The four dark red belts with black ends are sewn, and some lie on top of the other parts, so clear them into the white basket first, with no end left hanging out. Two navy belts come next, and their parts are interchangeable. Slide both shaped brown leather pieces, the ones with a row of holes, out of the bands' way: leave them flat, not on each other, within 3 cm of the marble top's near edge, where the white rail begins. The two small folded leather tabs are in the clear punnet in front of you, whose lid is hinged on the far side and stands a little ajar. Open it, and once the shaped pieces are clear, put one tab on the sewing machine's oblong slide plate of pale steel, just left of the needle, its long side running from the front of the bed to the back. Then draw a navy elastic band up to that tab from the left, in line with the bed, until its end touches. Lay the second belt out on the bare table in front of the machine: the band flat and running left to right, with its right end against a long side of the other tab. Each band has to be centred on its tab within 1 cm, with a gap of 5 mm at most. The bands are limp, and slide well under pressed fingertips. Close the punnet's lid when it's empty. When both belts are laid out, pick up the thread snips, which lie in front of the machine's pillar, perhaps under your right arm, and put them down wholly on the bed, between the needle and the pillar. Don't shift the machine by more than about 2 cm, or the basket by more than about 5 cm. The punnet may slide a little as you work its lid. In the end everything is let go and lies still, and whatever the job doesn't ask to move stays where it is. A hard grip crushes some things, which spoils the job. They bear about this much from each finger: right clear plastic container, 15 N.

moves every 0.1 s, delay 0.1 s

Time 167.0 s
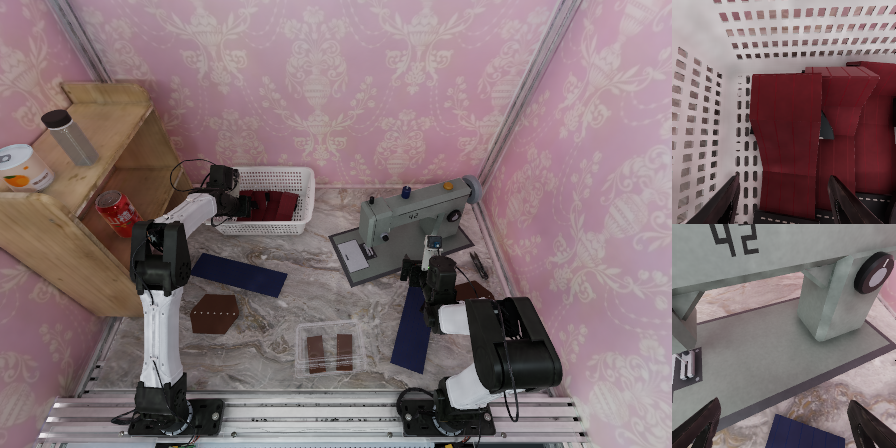C551 R564694375505541591600500494095 L421696428501579561600500498065

L499461468501489499500
L499476457496487499500
L499476454497486499500
L497471456499485499500
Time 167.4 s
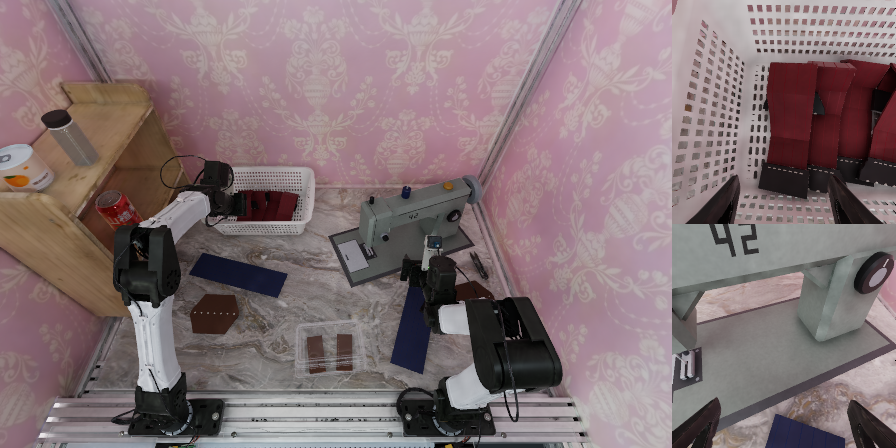C551 R564694375505541591600500494095 L421692417495582557600501507065

L495470456501485499500
L494473457501484499500
L494479455500484499500
L494484455499484498500
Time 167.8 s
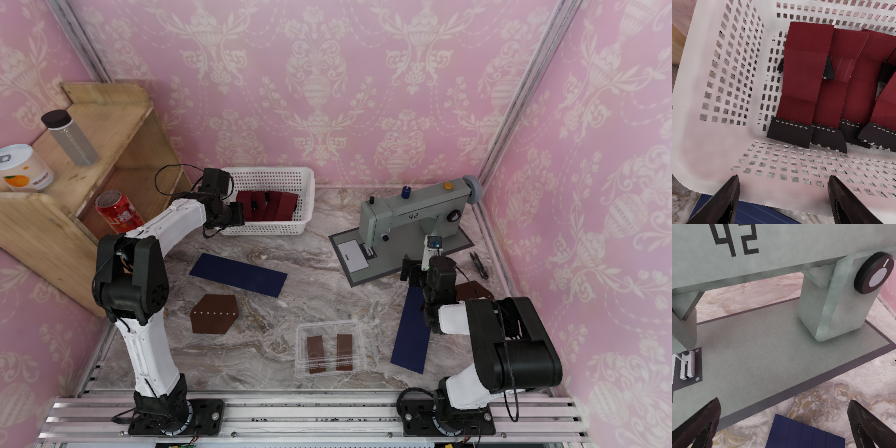C551 R564694375505541591600500494095 L420689403488584552598501520065

L494488454499484498500
L494489455500483498500
L495490455500483499500
L495491456500483498500
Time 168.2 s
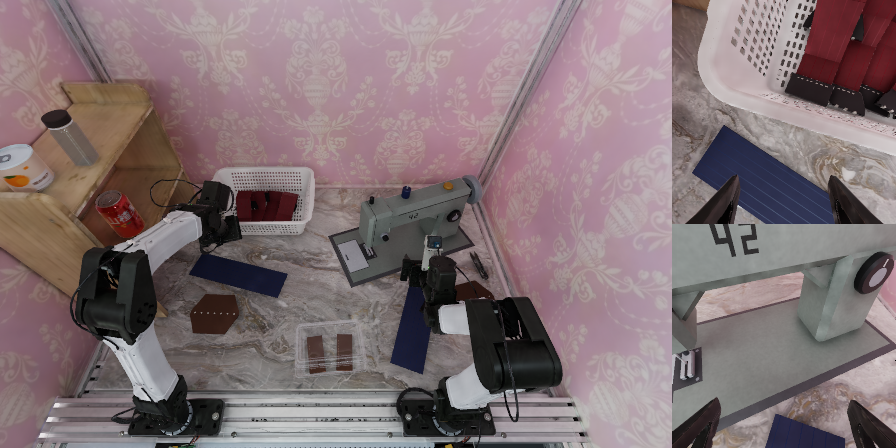C551 R564694375505541591600500494095 L420691388483587545595502533065

L494494456500484498500
L493496456500484498500
L493498456500484498500
L495498456500484498500
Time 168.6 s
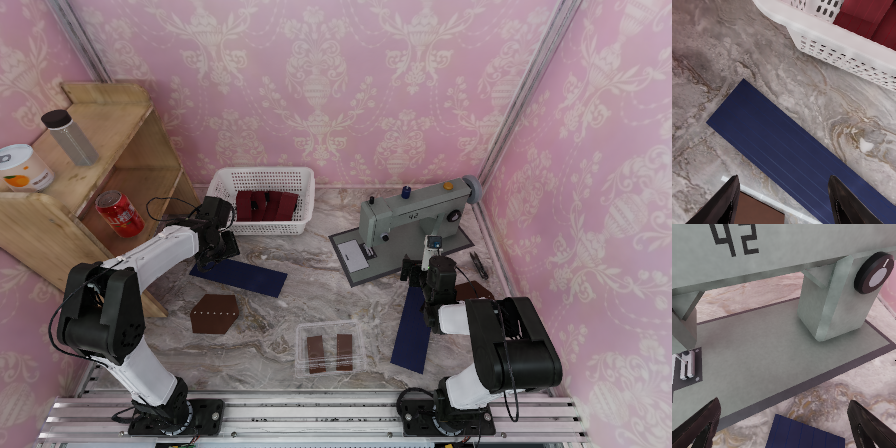C551 R564694375505541591600500494095 L419694372478590538589502546065

L495499457499484498500
L494499456499483498500
L494500456499483498500
L493501457499484499500
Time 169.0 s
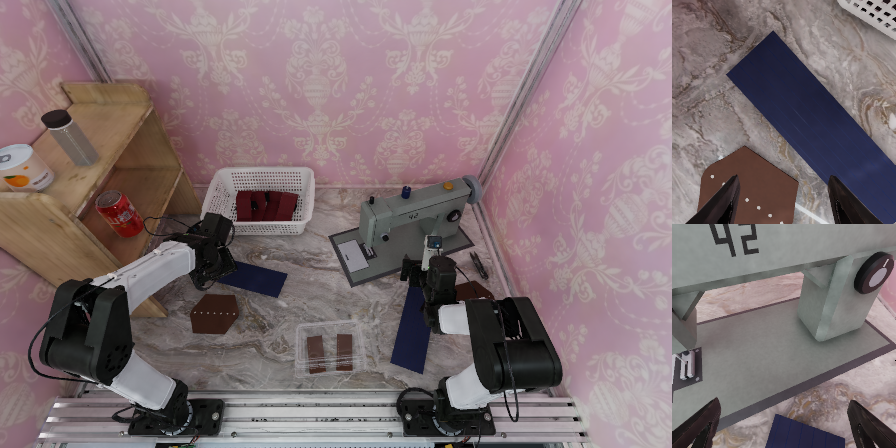C551 R564694375505541591600500494095 L418697360476592532583502556065

L494498468500487499500
L495496474501489500500
L495496478501490500500
L495496477501491500500
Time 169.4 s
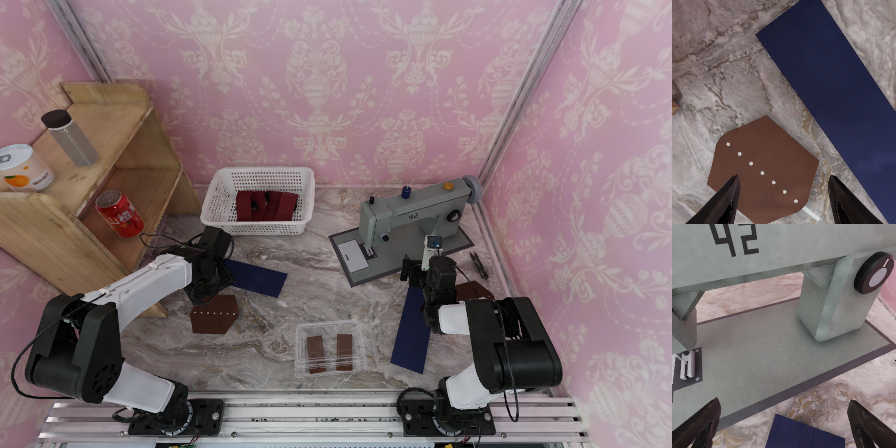C551 R564694375505541591600500494095 L418699351475593527577502564065

L495496479501492500500
L495495482501493500500
L496495485501494500500
L496495487501495501500
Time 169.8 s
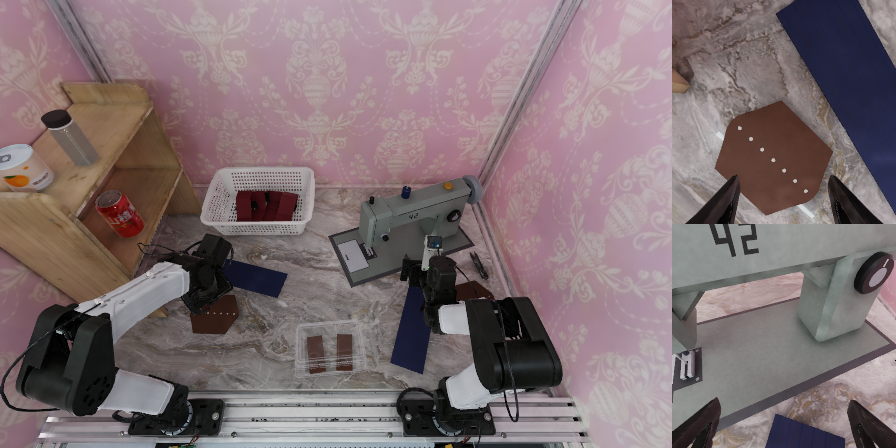C551 R564694375505541591600500494095 L417700346474593525573502568065

L497496487501495501500
L497495487501496501500
L496495488501496501500
L496494491501496501500
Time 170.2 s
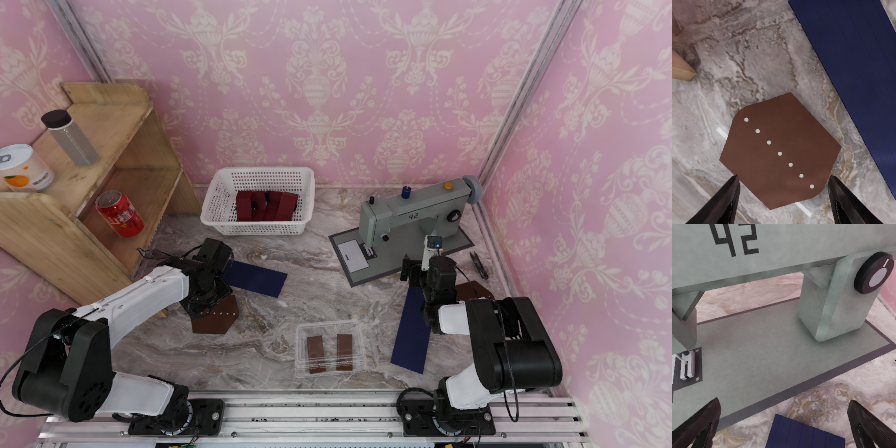C551 R564694375505541591600500494095 L417701343474594524571502571065

L496494493501497501500
L497493495
L497493495
L497493496
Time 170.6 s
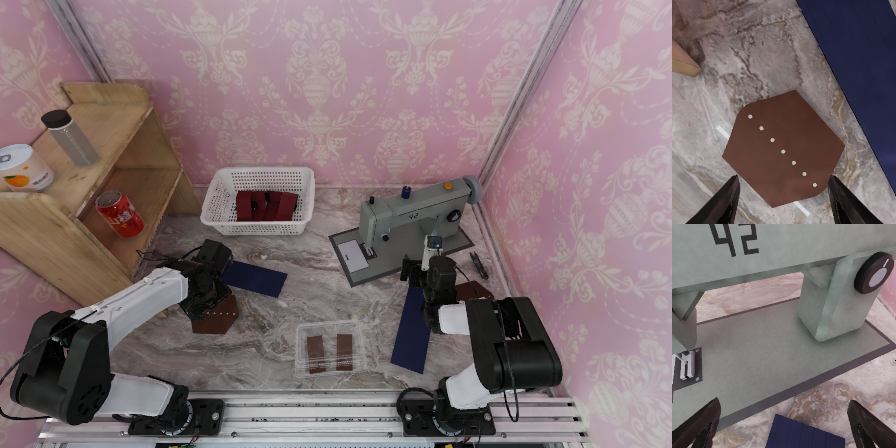C551 R564694375505541591600500494095 L417701343474594523570502571065

L497493496
L497494497
L497496498
L498498499
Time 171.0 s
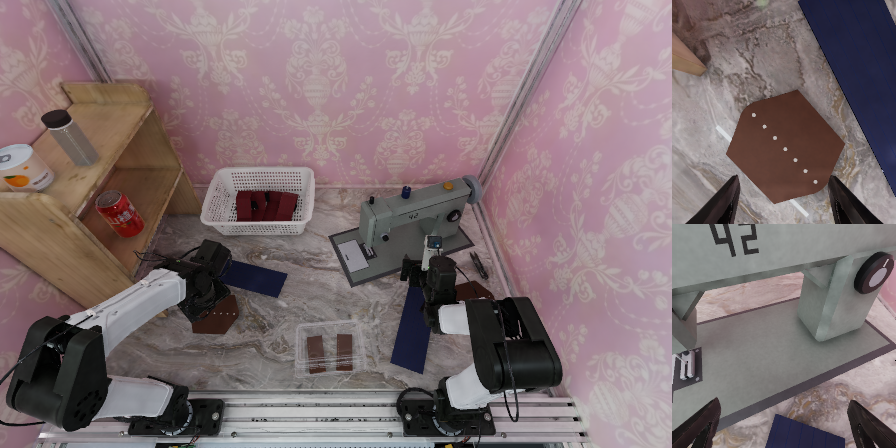C551 R564694375505541591600500494095 L416699342474593524569501572065

hold
hold
hold
hold
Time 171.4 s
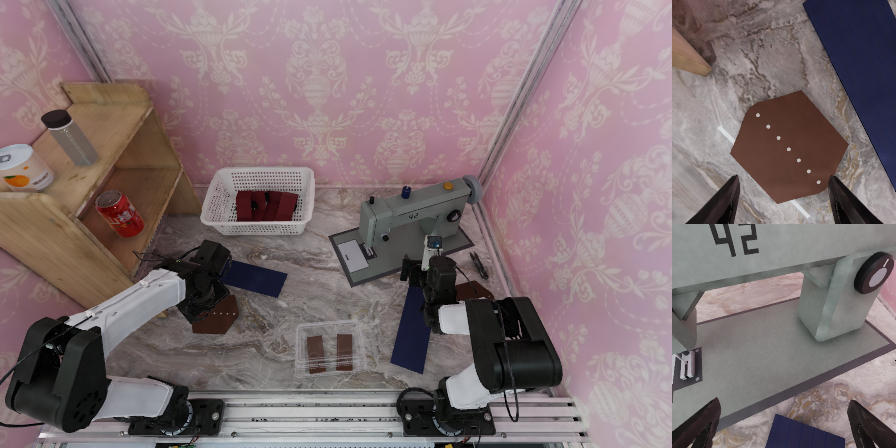C551 R564694375505541591600500494095 L416699342473593523569502572065

L502514502
L504526502
L504529502
L504529504
L503524507
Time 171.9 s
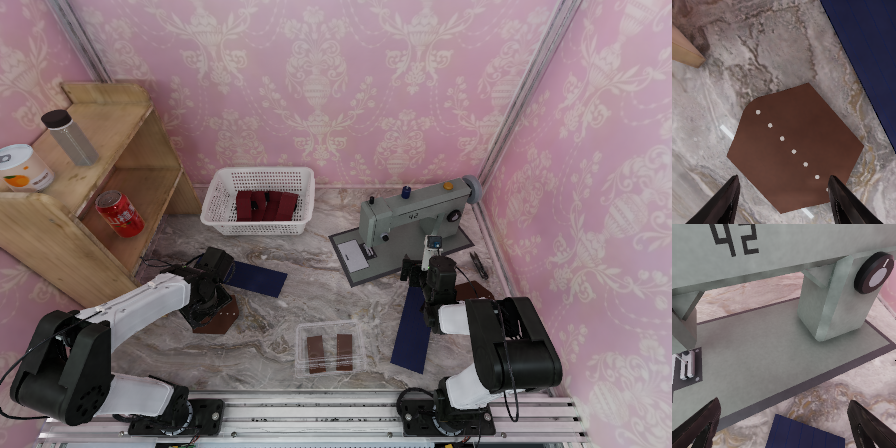C551 R564694375505541591600500494095 L416706340472594521569504572065

L503522507
L503520506
L503517506
L502515505
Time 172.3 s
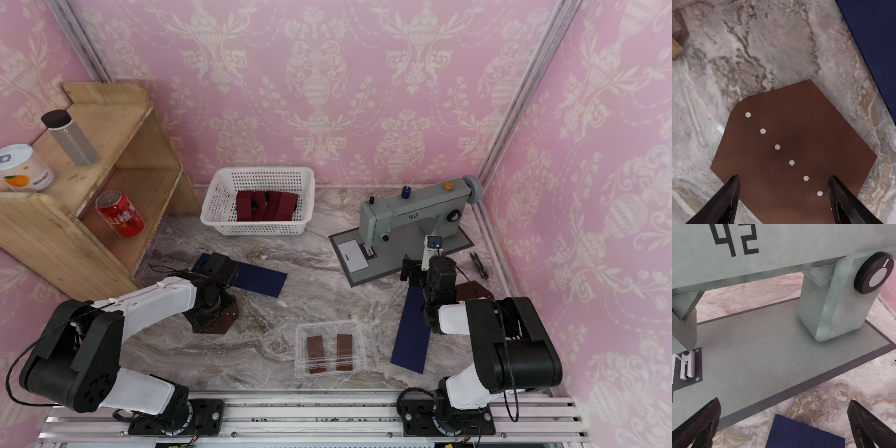C551 R564694375505541591600500494095 L417712341472593523569503572065

L501513504
L501513503
L501514503
L501513502
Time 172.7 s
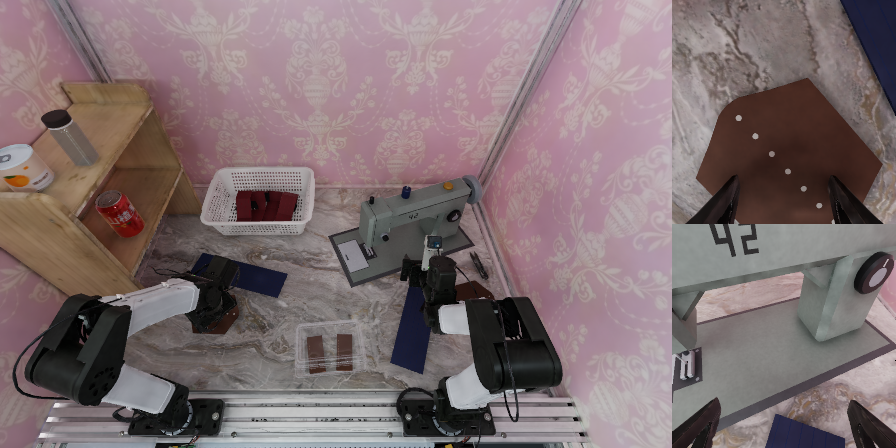C551 R564694375505541591600500494095 L417714341473593524569502572065

L501510502
L500507501
L500506501
L500506500
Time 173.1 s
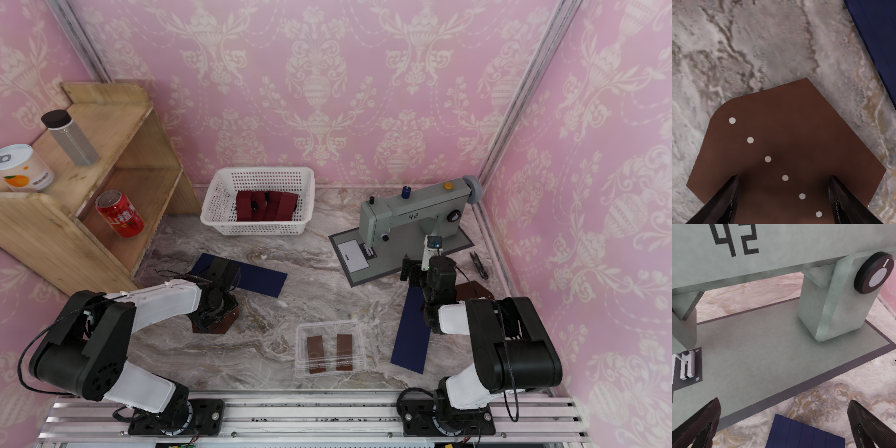C551 R564694375505541591600500494095 L417715342473593524569501572065

L500506500
L500505499
L500505499
L500505499
L500505499
L500505499
L500505499
L500505499
L500505499
L507505492
L515505484
L524505474
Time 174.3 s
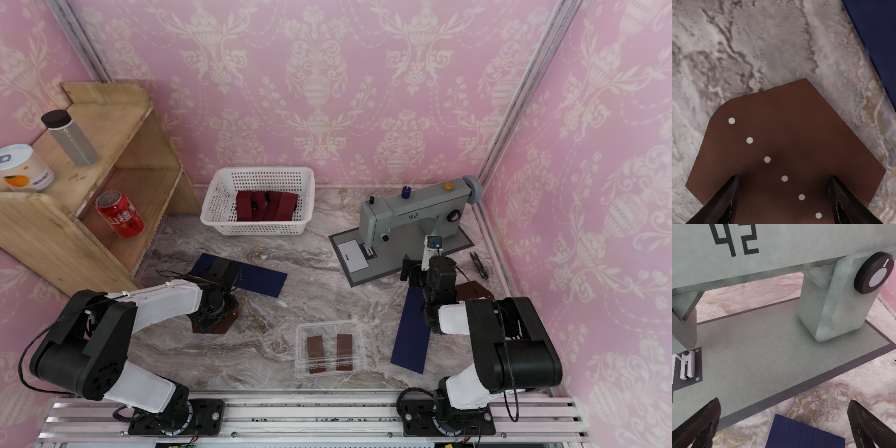C551 R564694375505541591600500494095 L418716342470592526569502572065

L531505466498500497500
L532505459496499496500
L531505456494498496500
L529505455493496496500
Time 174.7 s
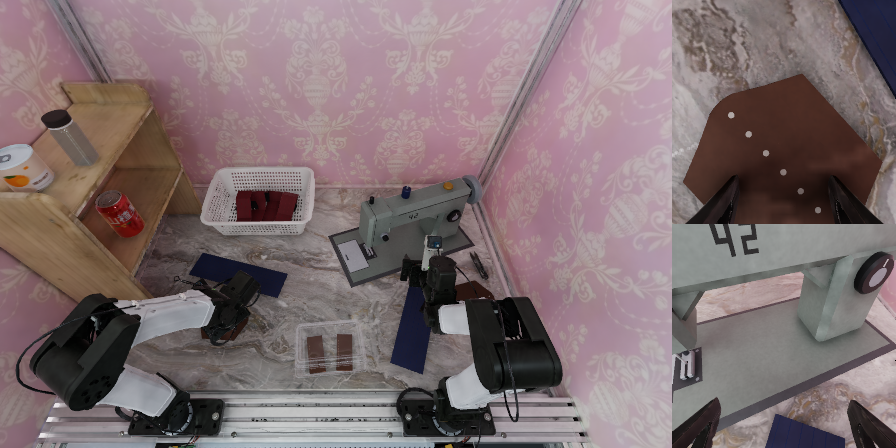C551 R564694375505541591600500494095 L428716335470590531573500569065

L529505454493494496500
L528504454493493496500
L529504454493493495500
L527504458493492496500
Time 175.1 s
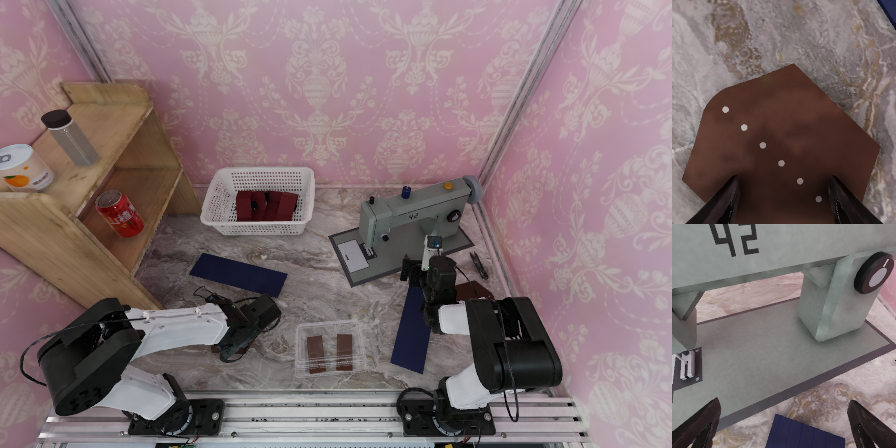C551 R564694375505541591600500494095 L438716324470590533574500567065

L525504462493492496500
L521504467493492496500
L515504474493492495500
L513504477493493495500
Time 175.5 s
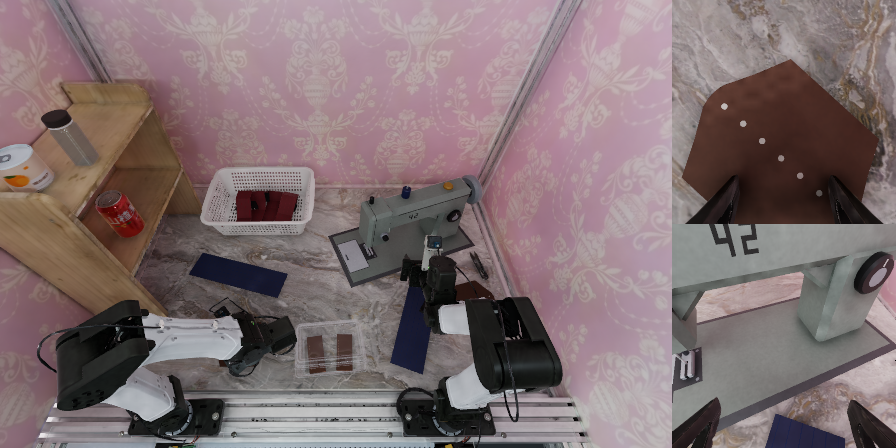C551 R564694375505541591600500494095 L444716317470589533573500568065

L513504478493494495500
L514504478492495496500
L514504480492496496500
L514504481492496495500
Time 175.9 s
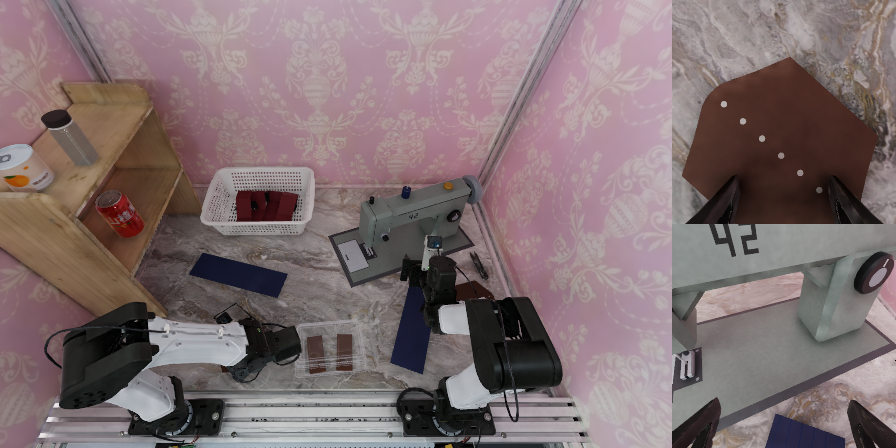C551 R564694375505541591600500494095 L445716314469589532572500570065

L514504481493496495500
L514504481493496495500
L514504482493496495500
L512504485493496495500
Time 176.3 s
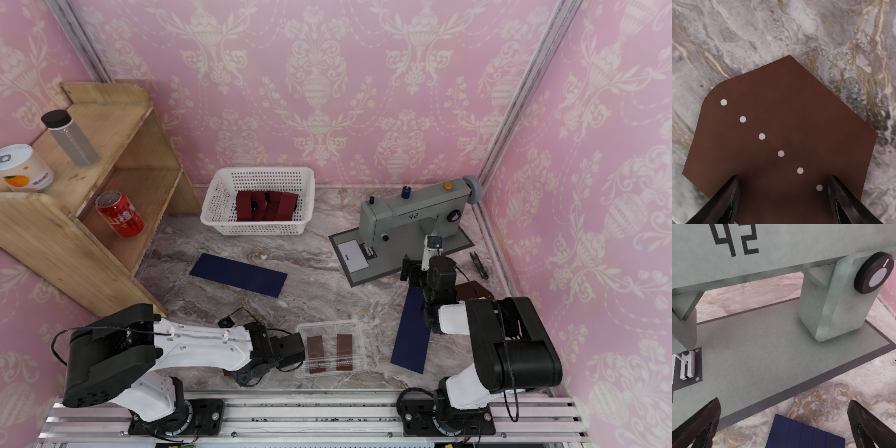C551 R564694375505541591600500494095 L447716312469589532572500570065

L511504487492496495500
L510504489493496495500
L509504489493497495500
L509504489493497495500
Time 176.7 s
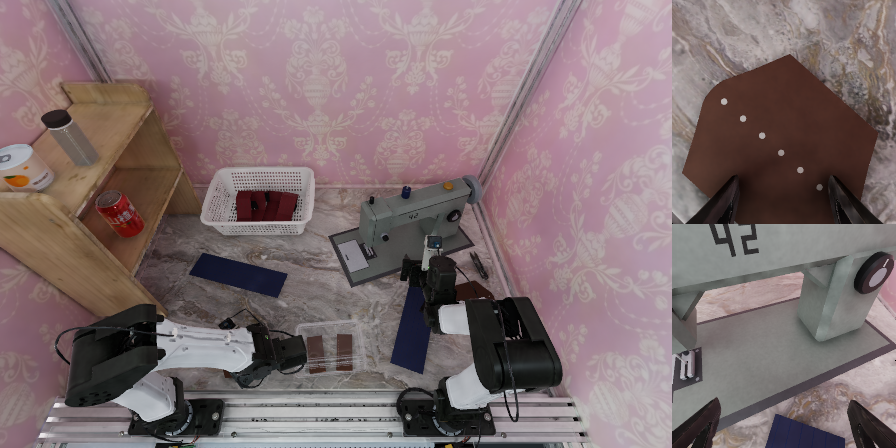C551 R564694375505541591600500494095 L448716311468589532571500570065

L509504489493497495500
L509504489493497495500
L508504490494498496500
L507504492495499496500
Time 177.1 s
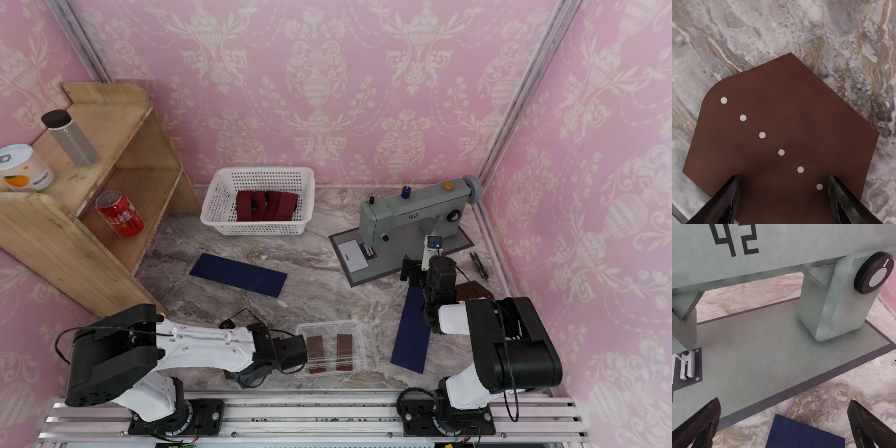C551 R564694375505541591600500494095 L448716310469590530570500572065

L506503493495499497500
L505503494496499497500
L504503494496500497500
L503503496497500498500
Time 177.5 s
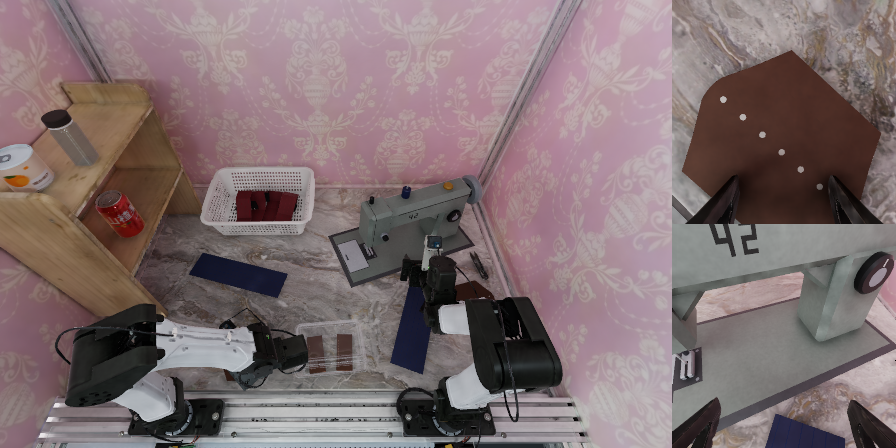C551 R564694375505541591600500494095 L449716310470591528569500572065

L503503496497500498500
L503503496497501498500
L503503496497501498500
L503503496497501498500
L503503496497501498500
L503503496497501498500
L503503496497501498500
L503503496497501498500
L503503496497501498500
R512504493494500500460 L503490496497502498500
R524508486488500500460 L503476496496503498500
R535510480483500501460 L502472500495509497500
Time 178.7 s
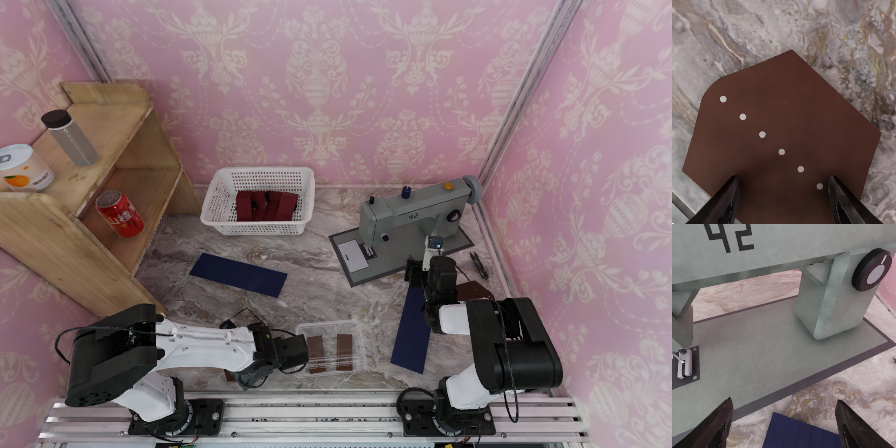C551 R568695374508545589600500491056 L451715308473593524568501573065

R534510478480497501474 L494469507497516500500
R523512481481495501483 L485476509499517504500
R520516477478493501500 L480478515499520507500
R521517474476493502500 L479479520499523508500
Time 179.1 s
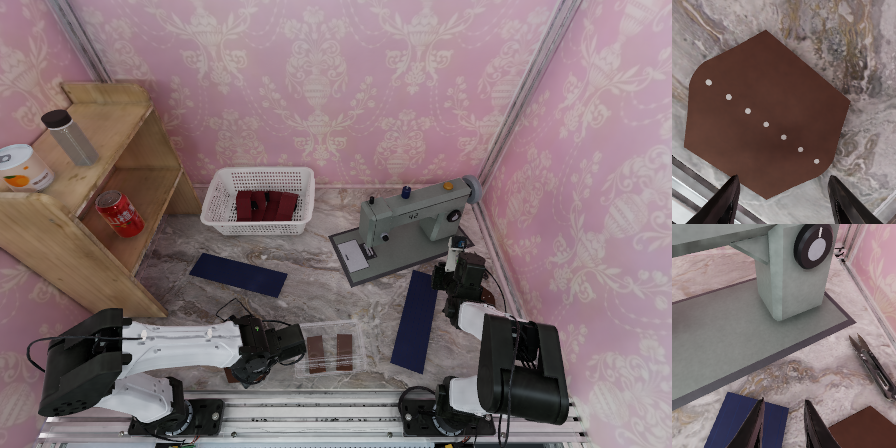C551 R581696369510558581599499488031 L454709308484597520576499565065

R516513478480493502500 L480480520501521508500
R519509476479493502500 L482478524502524508500
R519508473476493503500 L482478526502527508500
R513506478481493503500 L482480523503521508500
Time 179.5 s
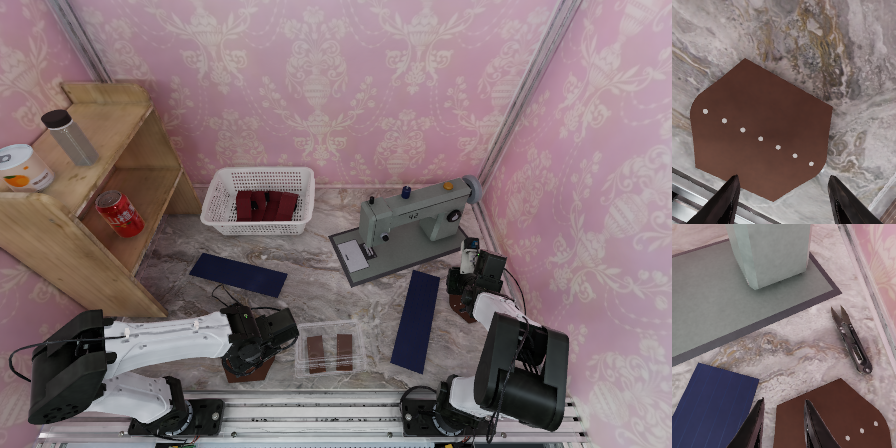C551 R590698363509572569599498490031 L452706313488597519586501550065

R516508475478494503500 L482479524503524508500
R516513469475493504500 L481478524503526508500
R523510467472493505500 L480476529503529508500
R528506465471494505500 L479474530503531508500
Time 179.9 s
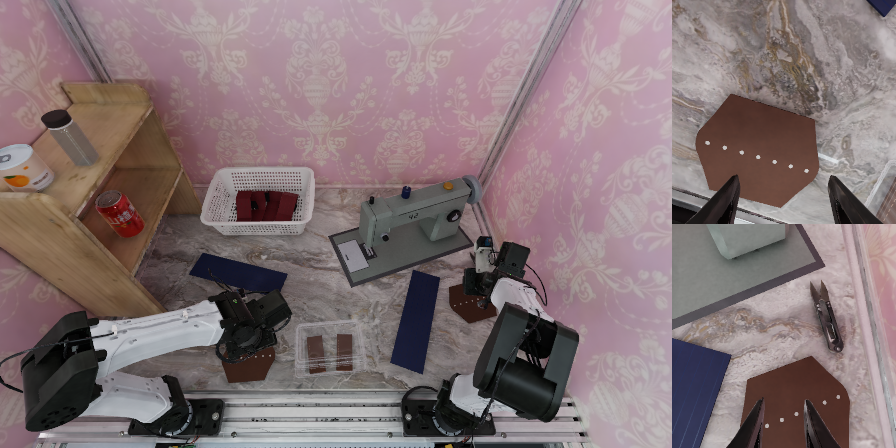C551 R600698358508584554600496491031 L450702319492598519594501533065

R513507471477493505500 L480474528503533508500
R498509477484493505500 L479475527503533508500
R489509480489495504500 L478475526503533508500
R490507486493496503500 L478475527503533508500
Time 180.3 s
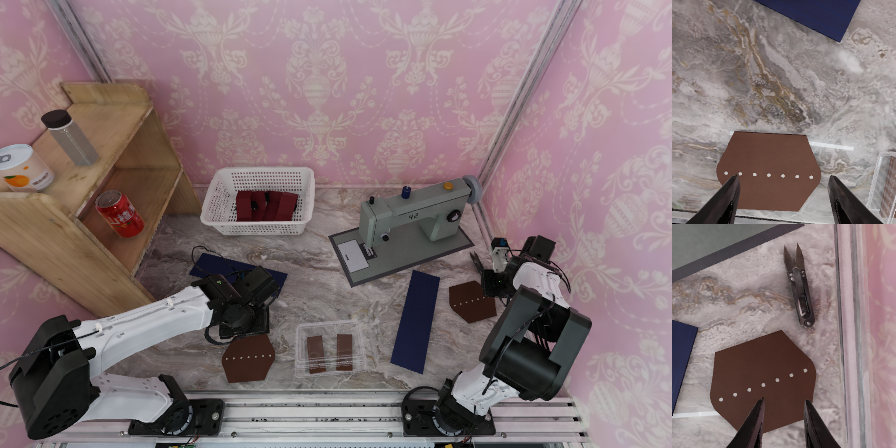C551 R606698353504591541600498494031 L448697327498598520600501507065

R493505491495497502500 L478476527503533508500
R495504493496498502500 L477477527504533508500
R496503494496499502500 L476479526503533508500
R497502496 L475481526502533508500
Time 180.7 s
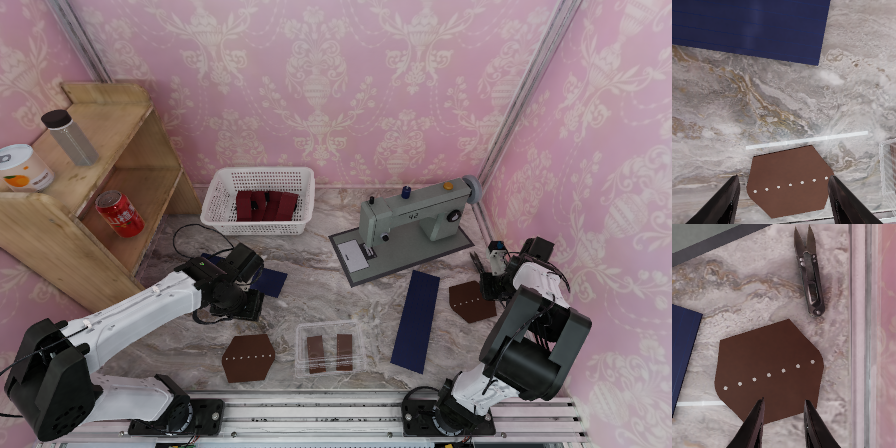C551 R604699351502593538600499496031 L444691335504598521598500480065

R499501499 L474482526502533508500
L474483525502534507500
R501499502 L472483523501534507500
R501498503 L472484522501534506500
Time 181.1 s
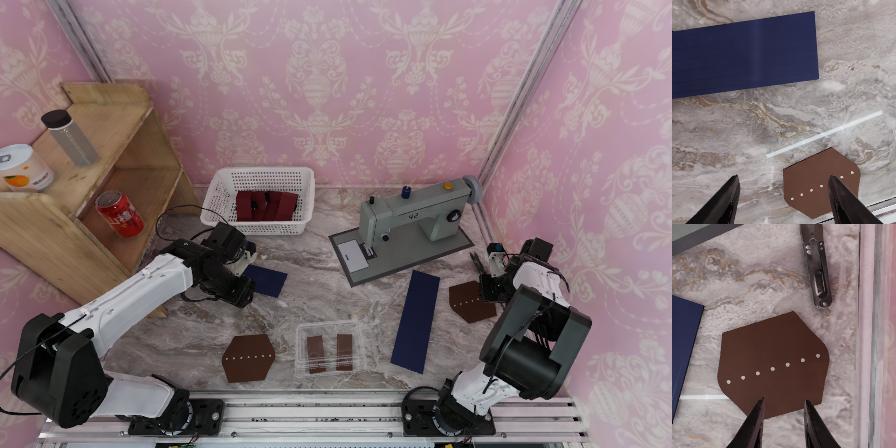C551 R604700350501593536600500496031 L439687344510598519589500454065

R501498502 L472486519500532506500
R501499502 L473488514500529506500
L476489510500526506500
L481492504500519506500
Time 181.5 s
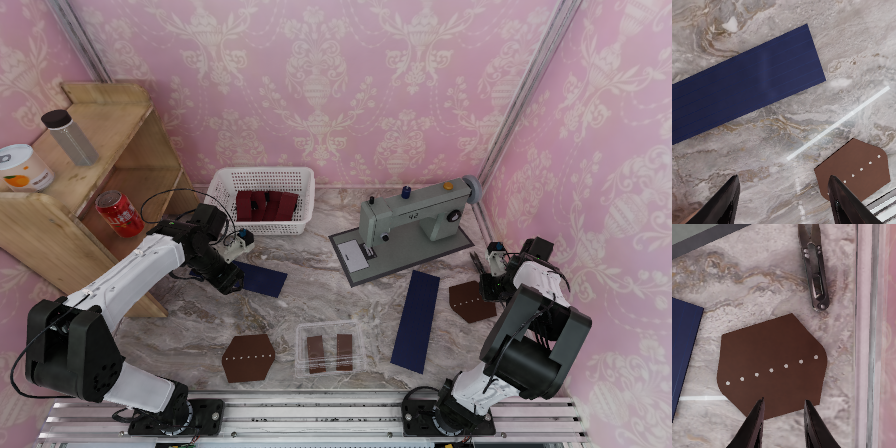C551 R604699351501593536600500496031 L433684351516598515575498434065

L482493502500516505500
L482494501499513505500
L481493503500512505500
L481493503500511505500
